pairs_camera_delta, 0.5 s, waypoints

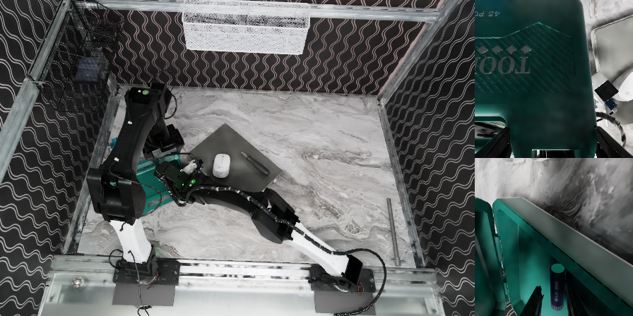R -245 68 1051, -48 -14 87, 44 81 37, 25. L -223 -12 920, 2 54 84, 90 -38 23, 74. Camera 989, 2 -47 -88

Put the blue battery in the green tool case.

R: position x=+56 y=+11 z=-84 rotation rx=+0.1 ry=+0.0 rz=+0.3 grip=-1 | L: rotation rx=-0.6 ry=-0.1 rz=-0.1 grip=-4
